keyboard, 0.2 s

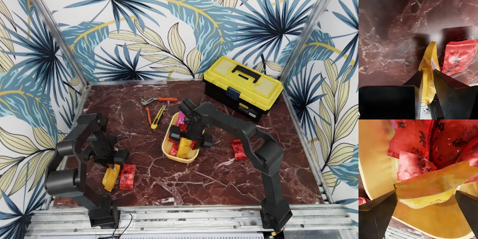R 11 809 398, -34 93 -13, 94 33 -11, 77. L -305 809 304, 7 95 -31, 98 -12 -15, 11. Camera 869, -2 83 55, 100 2 0

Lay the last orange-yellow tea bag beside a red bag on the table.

R> a3 f8 L> x11
